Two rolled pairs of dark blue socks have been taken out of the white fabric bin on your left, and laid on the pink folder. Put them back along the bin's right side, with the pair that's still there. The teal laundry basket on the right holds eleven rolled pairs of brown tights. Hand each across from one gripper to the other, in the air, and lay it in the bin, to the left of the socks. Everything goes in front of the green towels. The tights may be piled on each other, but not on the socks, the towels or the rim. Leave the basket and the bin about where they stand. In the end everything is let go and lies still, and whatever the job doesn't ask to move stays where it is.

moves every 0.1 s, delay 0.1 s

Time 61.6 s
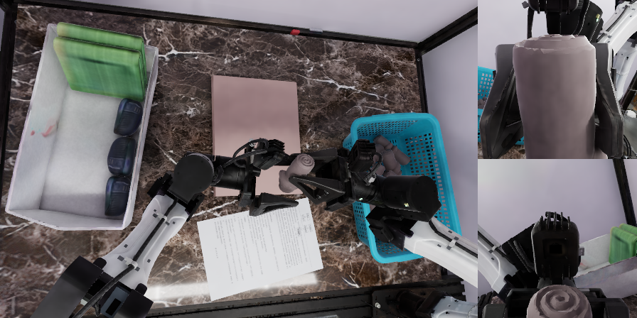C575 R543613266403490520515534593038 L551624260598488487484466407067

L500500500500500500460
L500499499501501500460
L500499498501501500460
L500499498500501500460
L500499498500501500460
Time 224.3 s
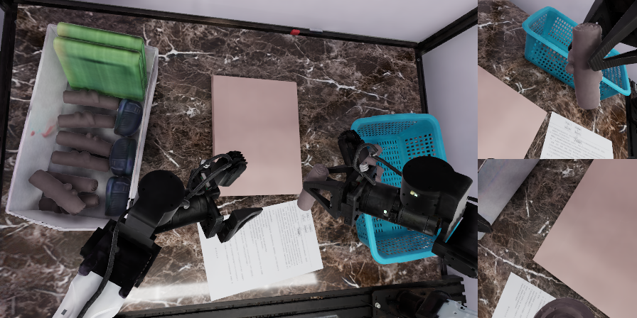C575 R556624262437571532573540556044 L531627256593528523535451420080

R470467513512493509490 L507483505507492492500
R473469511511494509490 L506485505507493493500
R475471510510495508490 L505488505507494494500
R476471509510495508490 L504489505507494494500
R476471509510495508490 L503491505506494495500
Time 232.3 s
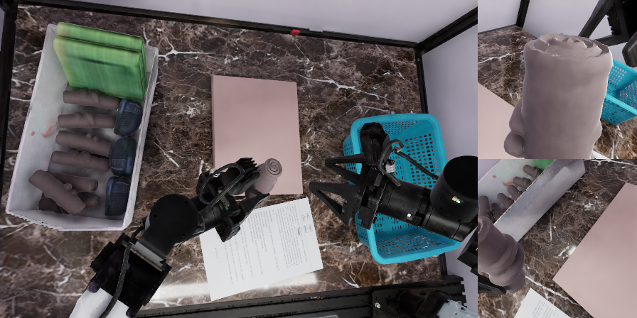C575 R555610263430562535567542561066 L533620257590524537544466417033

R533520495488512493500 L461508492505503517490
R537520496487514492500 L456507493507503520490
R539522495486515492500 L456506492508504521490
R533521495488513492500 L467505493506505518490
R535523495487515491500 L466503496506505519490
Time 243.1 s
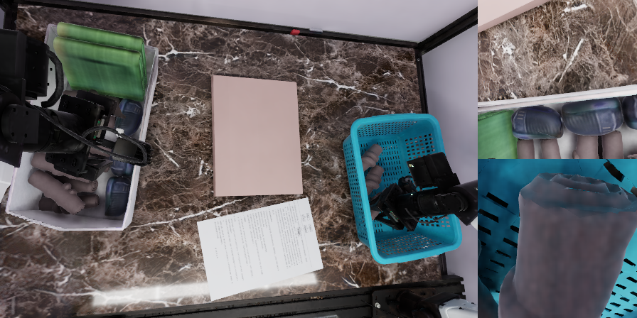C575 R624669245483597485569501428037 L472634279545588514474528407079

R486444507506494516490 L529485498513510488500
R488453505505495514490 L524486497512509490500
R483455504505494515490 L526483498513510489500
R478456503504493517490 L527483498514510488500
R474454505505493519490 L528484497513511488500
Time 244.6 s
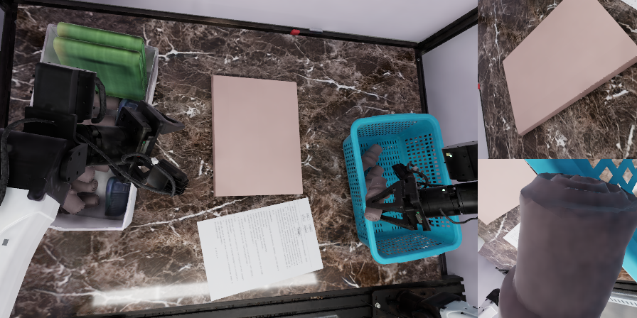C575 R597638247434574486566548442037 L498631276577562515466560427079

R451470515510493526490 L532478494516512484500
R457473513509494524490 L528480494514511486500
R453475512508493525490 L530479492515512485500
R452476512508493526490 L531477492515512484500
R457479510507493524490 L528480492513510485500
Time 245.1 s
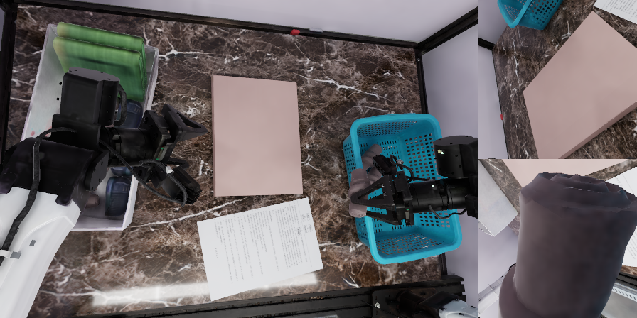C575 R583632250420559487556566450036 L507628275586550511467571438079

R454479509506493525490 L530480491513511485500
R452476510507493526490 L531479492513511484500
R455475510508493525490 L529479492512510485500
R452472509508492525490 L531482491511510485500
R452469510509492525490 L531484491510510485500
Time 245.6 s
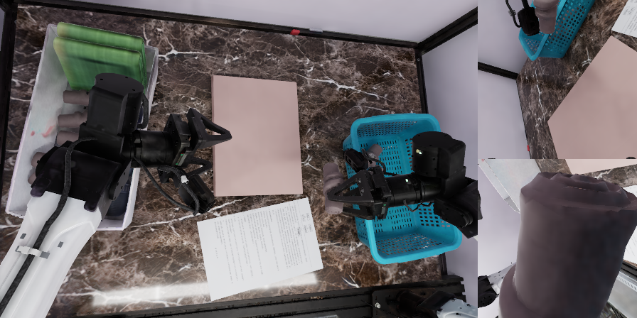C575 R568630252410541483544578454036 L518625273593537506471582450079

R452468510509492525490 L532486492510510486500
R464472507508493520490 L524490493508508489500
R471470505508494518490 L521493495506507490500
R476469505507495516490 L518495494505505492500
R477469503507495515490 L518495494505505492500
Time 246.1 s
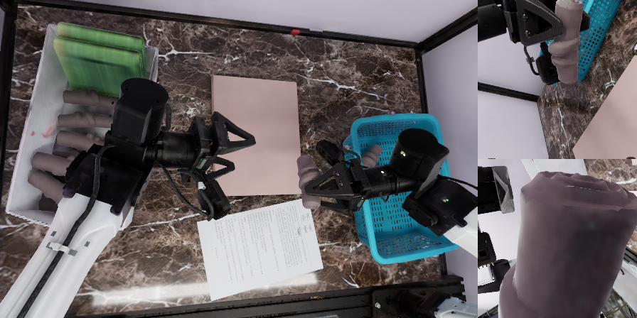C575 R555625255405525481531586458036 L527621272597526501477588459079

R478473501507494513490 L518496493504505493500
R481474501507495512490 L515497494504505494500
R484473502508495511490 L512498495503504495500
R485472503509496511490 L510498495503503495500
R486472502509496510490 L509498495503503495500
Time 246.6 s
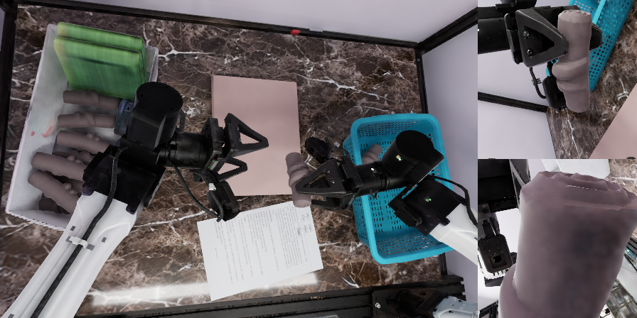C575 R549623255404518479526587458036 L532620271598521498480590462079

R486471503509496510490 L509498495503503495500
R486470503509496510490 L509500494503503496500
R488471503509496510490 L508501494502503497500
R491474502509496509490 L505501494502502498500
R493476501509497508490 L503502495
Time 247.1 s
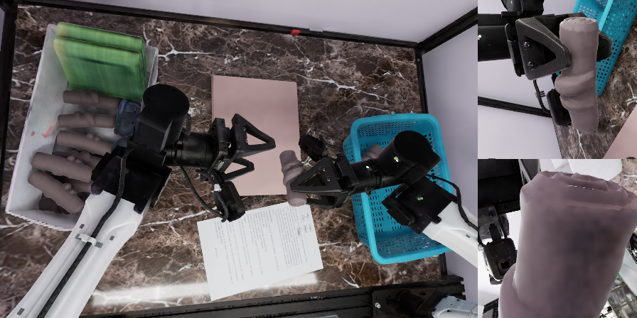C575 R546621255404515478523588458036 L534619271598518497482592465079

R495476501509497507490 L502502496
R495477500509497507490 L502502496
R495478500509497506490 L502502496
R495480500508497506490 L502501496
R497486500506498504490 L501500497
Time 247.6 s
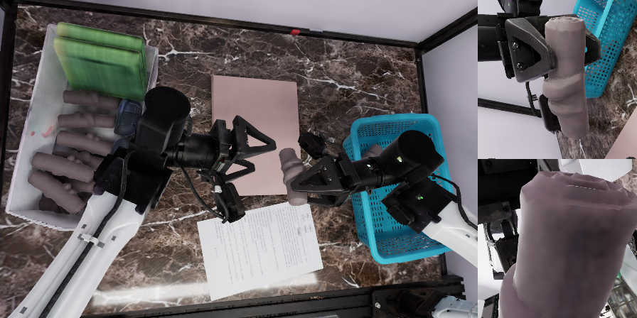C575 R545617256403512477520591463036 L535620270598518496482592465079

R499494500503499502490 L501499499
hold
hold
R500502501
hold
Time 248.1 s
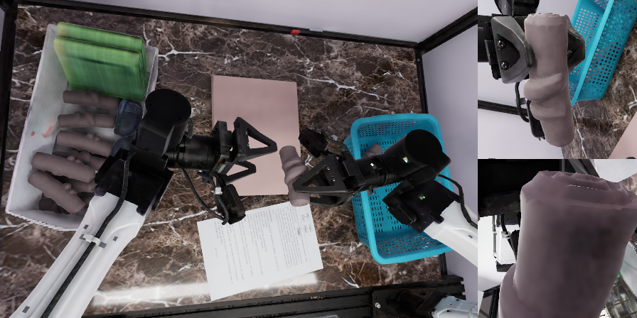C575 R545615256403510476518592466036 L535620270599517496483593466079

R500502501
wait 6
L507501499498500500500
L515501497497500499500
L523502496495500499500
L526503498495499499500
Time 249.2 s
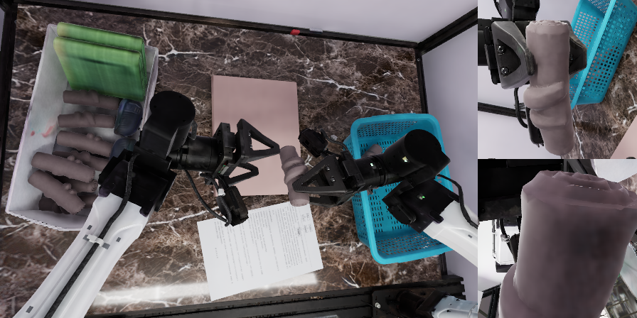C575 R545615256403510476518592466036 L538620267598516493482592464079

L522502503496497499500
L518500508498496499500
L515497510500495499500
L514495510502495499500
L513493510503495499500
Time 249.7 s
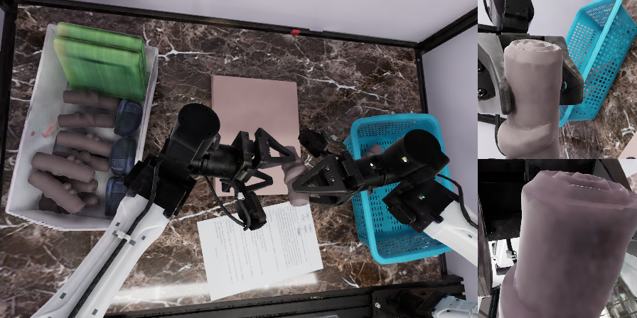C575 R545615256403510476518592465036 L545624265598516490481588457079

L513490510504496498500
L512490511504496498500
L512490512504496498500
L511491511504496498500
L508491511504496498500
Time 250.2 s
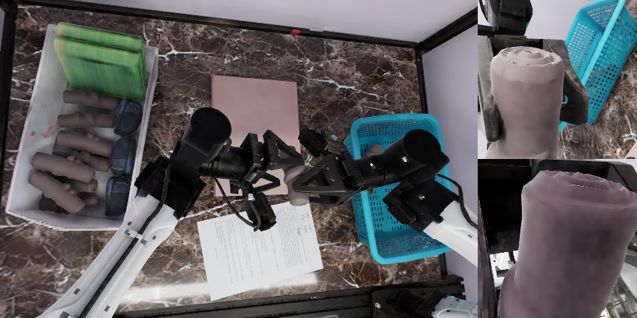C575 R545615256403510476518592465036 L549624265598516490481588457079

L505490511504496498500
L503490511504496498500
L503490511504496498500
L503490511504496498500
L503491510504496499500
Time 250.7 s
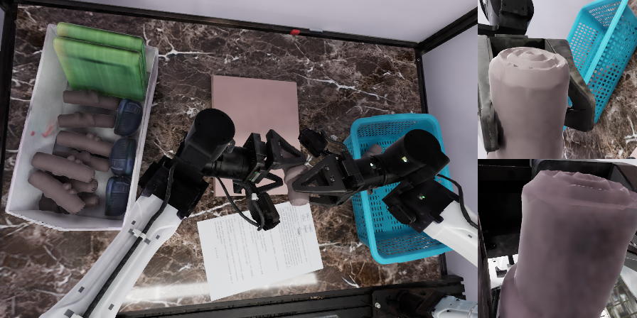C575 R545615256403510476518592465036 L550623266598515492483589457079

L502494507503497499500
L500498504
hold
hold
hold
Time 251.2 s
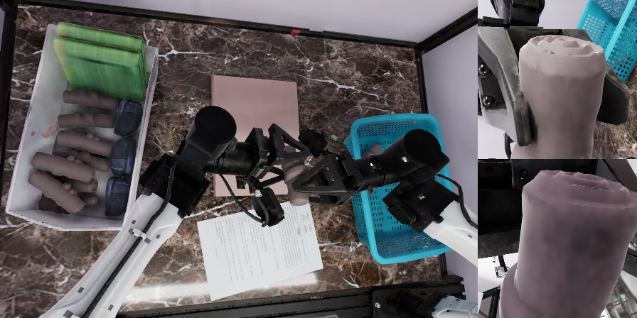C575 R545615256403510476518592465036 L550621268599515495485590460079

L500502499
L500502499
L500502499
L500502499
L500502499
L500502499
hold
L500501499499501500460
L499501499499501500460
L499501499500501500460
L499499499500500500460
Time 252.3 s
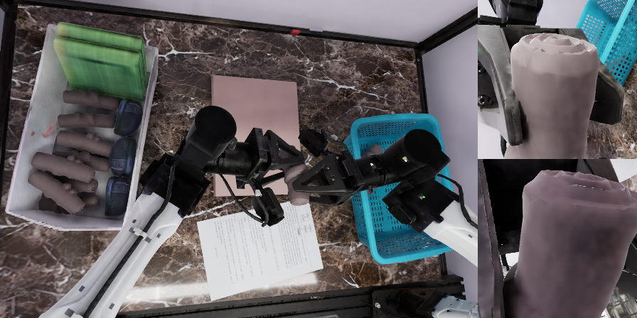C575 R545615256403510476518592466036 L550622268599515495484590459045

L499499499500500500460
L499499499500500500460
L499499499500500500460
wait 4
R500501499500500500531
R500500499500500500531
R500501499500500500530
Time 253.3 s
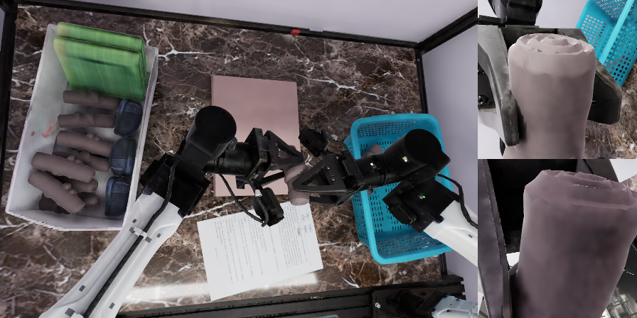C575 R545615256403510476518592465064 L550622268599515495484590459044

hold
L500498500
L500498500
L500497500
L500498500
L500498500
R511502501 L485499502500499502490
R520503502500500498500 L470501504499498504490
R520503502 L472501502499499503490
R527502501500501495500 L464501504497497506490
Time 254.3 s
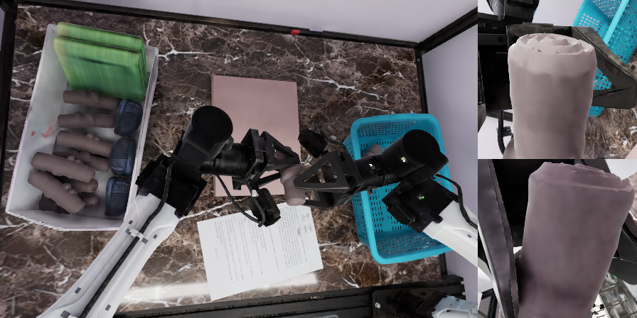C575 R546617256404512476520592465066 L545623269598518497483588457044

R532500499500502493500 L462504502496497509490
R536500497500502491500 L458509501494497512490
R539502496500503489500 L453512501492496515490
R539506496499504487500 L451514502491495517490
R534505497498504488500 L459511500492496515490
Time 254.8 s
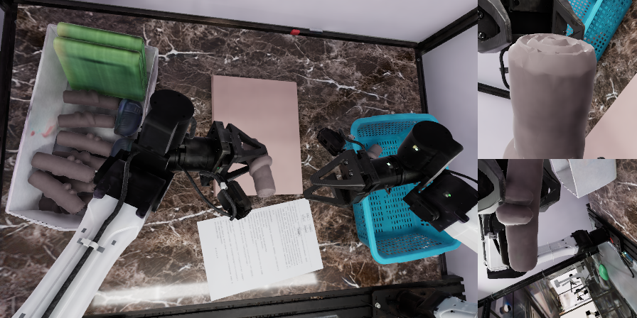C575 R556620257404522480528589465066 L530626271595530502475582449044

R533503498499505487500 L460508501492495516490
R534501499500505486500 L458508502492493518490
R529498499501504488500 L465505502494494516490
R532498499501505487500 L461506502493493517490
R533501497501505485500 L458508501491493519490
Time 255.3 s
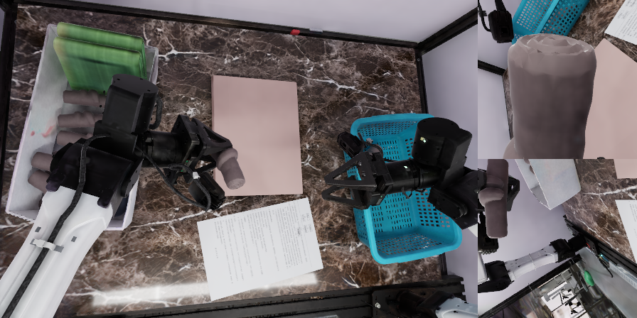C575 R566624258408536485539584462066 L516629273588547506467571438044

R528499497500504488500 L467505500493495515490
R530498498501505487500 L462507502492494517490
R532499498500506486500 L460513501490493519490
R536501498500507483500 L454516502487491522490
R538500498500508482500 L449520505486490524490
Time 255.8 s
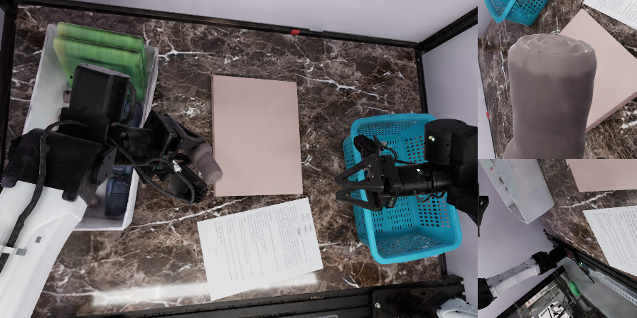C575 R575627258415551490551576459066 L503629275577563511461560430044

R538501498500507481500 L448526503484490525490
R539502497500507481500 L448530501482490525490
R539503497500507480500 L447530500482490525490
R540504496499508480500 L447527500482490525490
R540503496500508480500 L446527500483490525490
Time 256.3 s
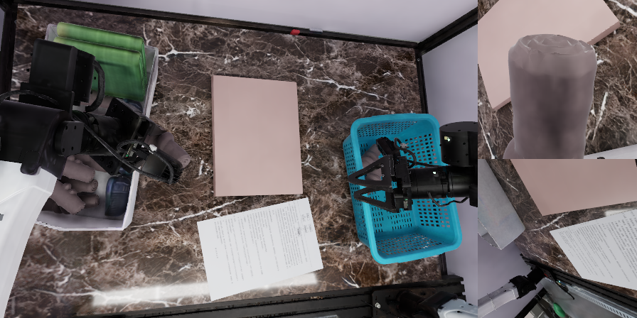C575 R586631258428569496563563454066 L485635279556582510460538417044

R540502496500508481500 L446527499483490525490
R531498497500506486500 L460522495485493519490
R531498497500506486500 L459522495485492518490
R531499497500506485500 L458522496485491518490
R528498497500506487500 L463519496487492516490
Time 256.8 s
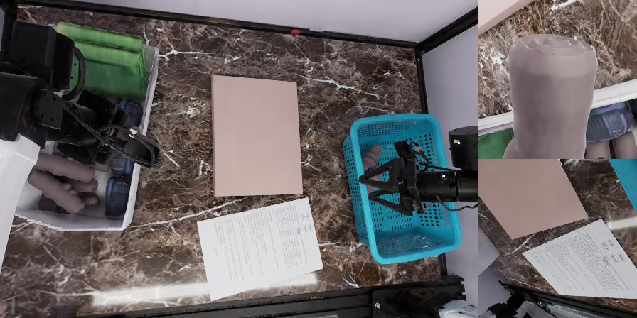C575 R596635258442581500571550450066 L471640281536593505462520410044

R531497497500506487500 L459522498486492517490
R532497498500506487500 L457524497485491517490
R530496498500506488500 L460521497486492516490
R531497497500506487500 L456525496486492516490
R531497496500506487500 L455526495486492516490
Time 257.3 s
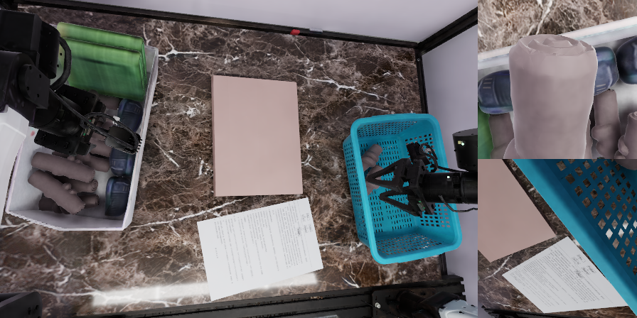C575 R604638259455589503574540446066 L457647283519598499470505405044

R533497496500506487500 L454526496487493516490
R535498496500506487500 L455532496488494514490
R535499496499506487500 L458534495489495512490
R533499495499505488500 L464533495490497509490
R529499494499505489500 L469532496491498508490
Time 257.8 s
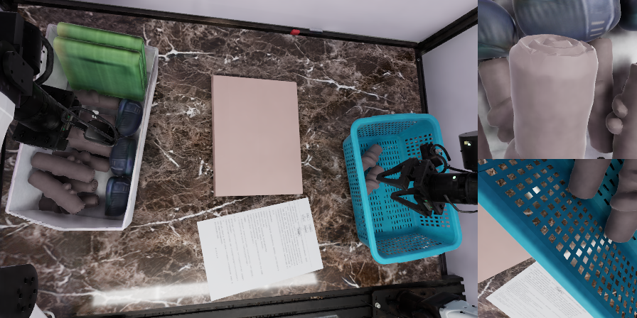C575 R612640260467594506576530442066 L443654284506600492478494403044

R522498493499504492500 L479526495492499505490
R523498492498504493500 L487520491493501504490
R524499492498504493500 L492515489494501502490
R526500491497504493500 L494512488494501502490
R524501490497503493500 L495508489495501502490
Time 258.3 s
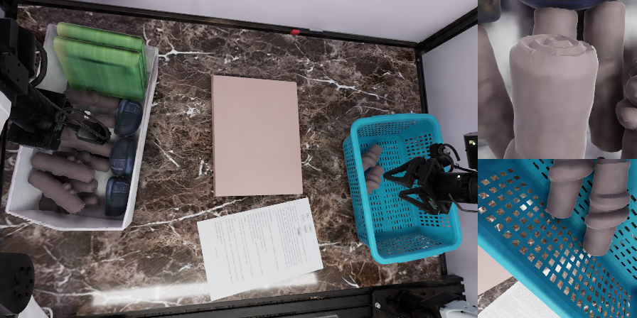C575 R618640261474596508576526440066 L439660284503599489481490402044

R521501489497502493500 L494504490496502502490
R520501489497502493500 L494503490496502502490
R520502488497503494500 L494501489496502501490
R521502488496503494500 L495500488496501501490
R519502488496503495500 L495499488496501501490
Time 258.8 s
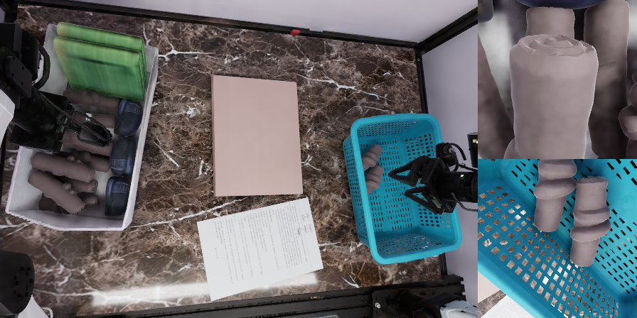C575 R622641261479597509576522439066 L439662284503599489481490402044

R515500488497502496500 L495498487496501501490
R512500488497502497500 L495497487495502501490
R511500488497501497500 L495497487495502501490
R510499488497502497500 L496497488495502501490
R510499489497502497500 L496497488495501501490
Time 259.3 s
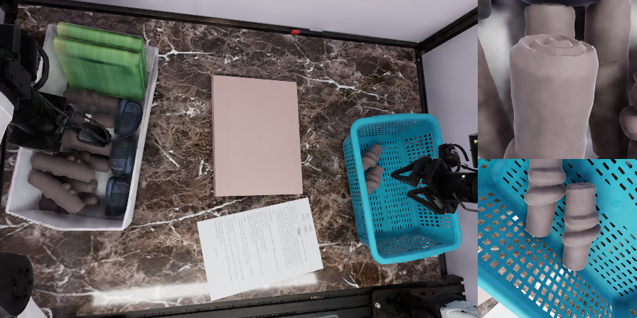C575 R623642261481598509576520439066 L438662283503599489480490402044

R509499489497502498500 L498497489496501501490
R506500492497501499500 L499498490496501501490
R503501495 L500499491496501501490
R501501498 L501501494497500500490
L501502503
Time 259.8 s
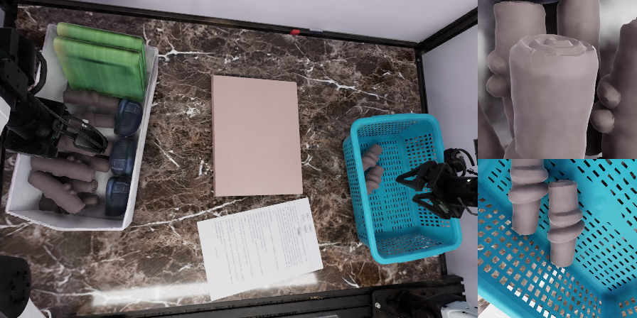C575 R626641258483598507576517437066 L437661279501599483479484404044

L501502507
R499501502 L501502507
R499501502 L501502507
R499501502 L501502507
R499501502 L501502507
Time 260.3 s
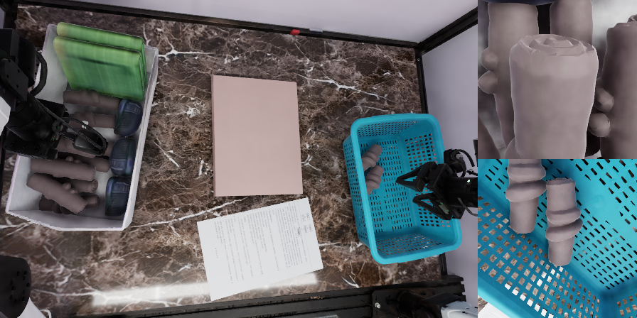C575 R626641258483598506576517437066 L437661279501599483479484403044

R499501502 L501502506
R499501502 L501502504
R499501502 L501501503
R499501502 L502501501
R499501502
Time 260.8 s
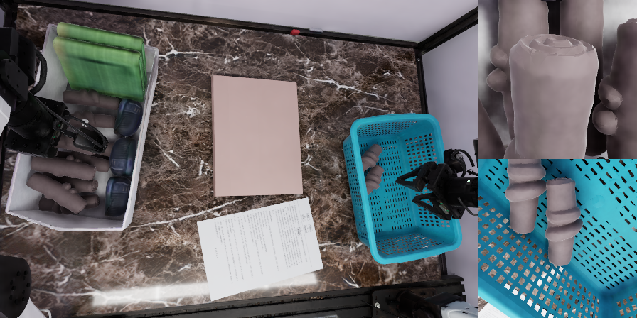C575 R626641258483598506576517437066 L437661280501599485479486403044

hold
hold
hold
hold
hold
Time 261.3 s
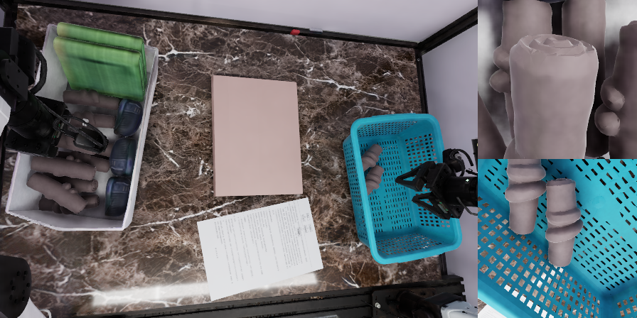C575 R626641258483598506576517437066 L438661280502599486479486403044

hold
hold
R498508500500500500492 L500500500500500500514
R497516500499500501492 L500500500500500500511
R495528500498499501494 L500500500500500500510
R493538499497499502500
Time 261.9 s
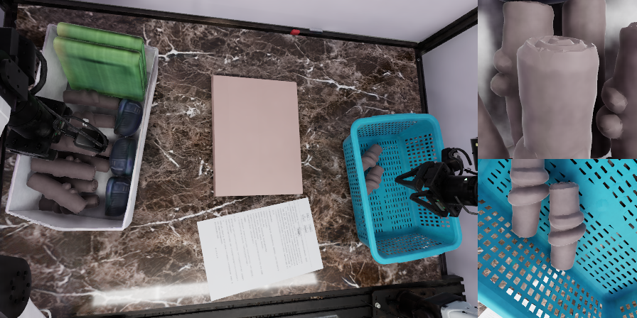C575 R626644259483598506576517437059 L438662280502599486480486403054

R491544500497499503500 L503485501501500499500
R490546501497499504500 L506471502503499498500
R489542503498499504500 L511457504507497495500
R489538504499499504500 L514449504510496493500
R490532503500499504500 L516448501511495491500
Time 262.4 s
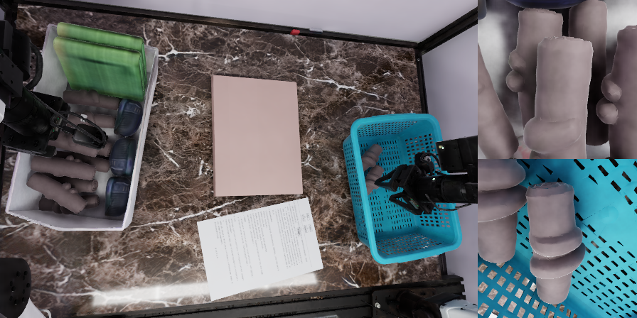C575 R624661259481598500576515436058 L439655282505599490482491402054

R492521502501499503500 L513458500509496493500
R492517500 L512464500508497494500
R493515500 L512471501506497495500
R493516497 L511474502506497495500
R493516495 L511473503506498495500
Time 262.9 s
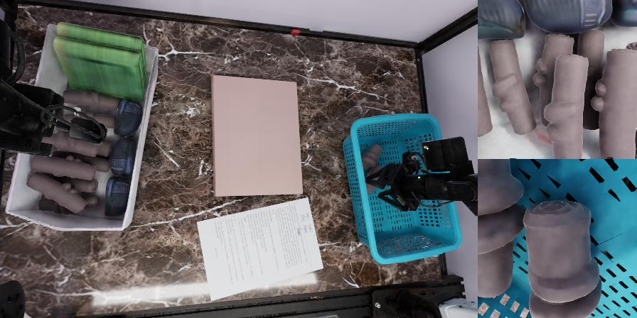C575 R623667260479598502575518437058 L443645283512599499486501401054

R493514495 L511474502506498496500
R493512495 L510475502506499496500
R493511495 L510477501506499497500
R493510494 L510478501506499497500
R494510494 L510478502506499497500
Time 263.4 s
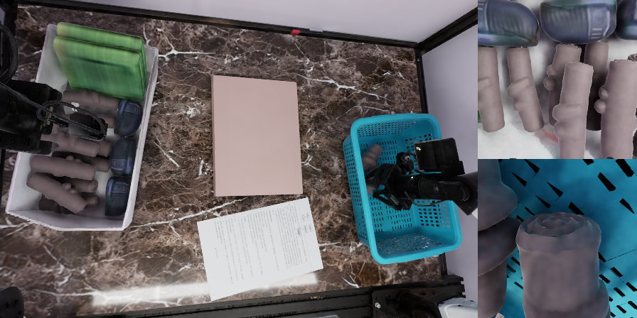C575 R623671261479598503576518437058 L445640283515599503489505401054

R494510493 L509479502505500497500
R495508493 L507483502504500498500
R495506492497500501500 L506485502504500499500
R495504493 L505488501503500499500
R495504492 L505489501503501499500
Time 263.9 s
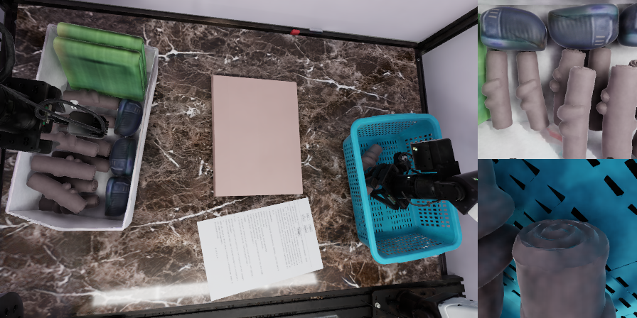C575 R622672261479598503576518438058 L446638283517598506490508401054

R495504493 L504489501503501499500
R496503493 L504489501503501499500
R497503495 L504489501
R499501497 L503491501
R500501498 L502495500
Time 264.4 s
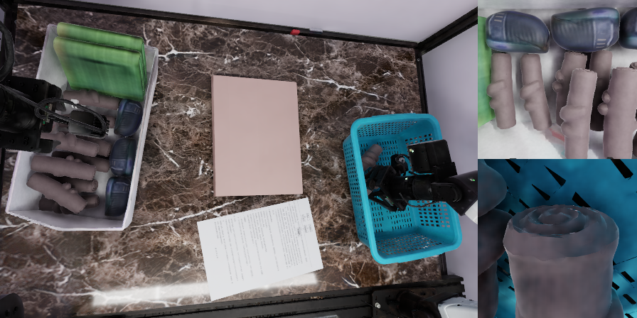C575 R621673259478598501576518437058 L447636284517598508489510401054

hold
L499502500
L499503500
L499503500
L499502500
L499502500
L499502500
L499502500
L499502500
L499502500
R500500500500499500460 L512500498501503497527
R500500500500499500460 L524498496503505494527
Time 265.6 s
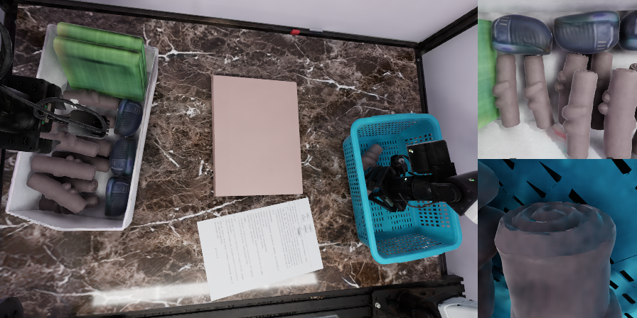C575 R621673259478598501576517437045 L447635284518598509489511401062

R500500500500500500460 L538496494506509490518
R500500500500500499467 L548491493510511487500
R500500500500500499468 L537489499511509489500
R501500500500500499468 L536488502512510488500
L536490504513510487500
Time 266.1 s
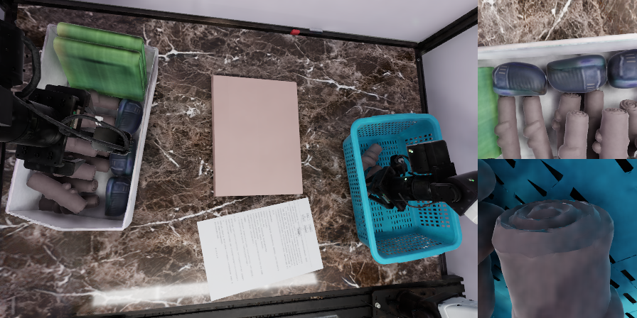C575 R621673259478597500576518437033 L460633279530595511481517403080

R501485500500499501490 L540494501512513485500
R501470499500499503490 L545492499514514483500
R499455501502497508490 L542489502515514483500
R496442504504496512490 L537489503514512484500
R493435507507495516490 L533489505513511486500
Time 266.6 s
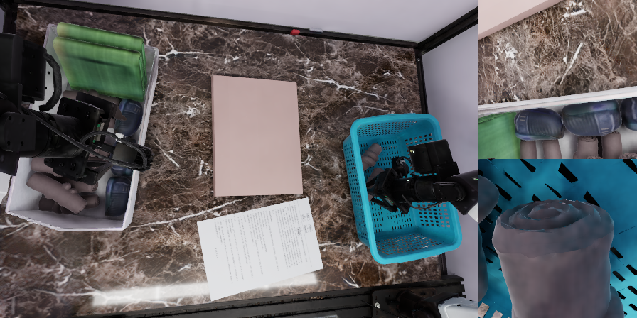C575 R620668257475597496577517438033 L473632277547587515473530409080

R488435506507495518490 L532491504512511486500
R483439502505494519490 L532492502512511486500
R480444500504494519490 L530492502512511487500
R474446500505494521490 L531490501513511486500
R469447501506494523490 L533488501513512485500
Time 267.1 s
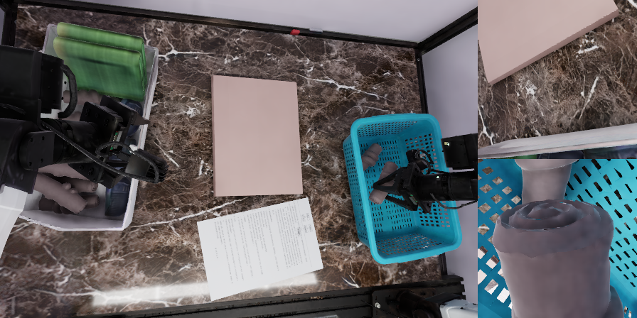C575 R615651258458591497575533442033 L483630277560578517469543415080

R471453502506494521490 L529490501512511487500
R464454503507493523490 L531489501512511486500
R460455504507493524490 L532489500513512485500
R462460503507493522490 L528490500512510486500
R457461504508493523490 L531488499512511486500
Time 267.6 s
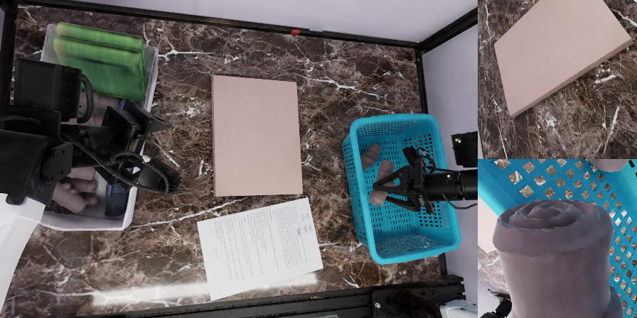C575 R605641257440580494569548446033 L492629275572568516466554423080

R455462507508494525490 L533486499513512485500
R460465509508495522490 L529487500512511486500
R457466509508495524490 L530488498512511485500
R455467509507494526490 L531487498513511485500
R460471509507495523490 L527488498512510486500
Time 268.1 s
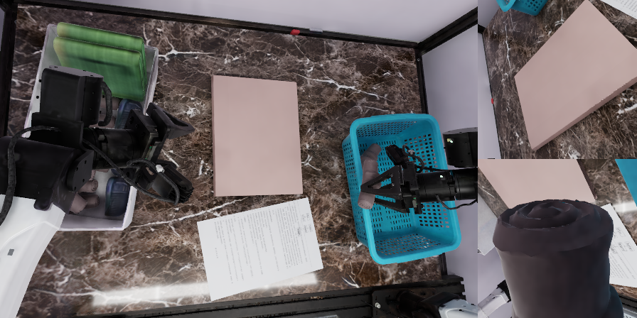C575 R592634257426566492561563452033 L501628274581556514466566432080

R457474507505494524490 L530486497512511486500
R455477506504494525490 L532484497512511484500
R459480505503494523490 L528486497511510486500
R456478504504493523490 L531487496510510485500
R455475505505493524490 L531487496510510485500
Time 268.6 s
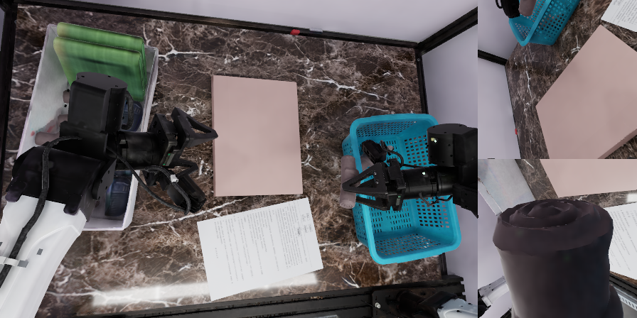C575 R577631257414550488550575457033 L511625273589544510468577444080

R458474505505493523490 L529489496509509486500
R455473504505493524490 L531490496509510486500
R455471505505493524490 L532490497508509486500
R455469505505493523490 L532492497508509487500
R466471504506493519490 L525498498505507490500
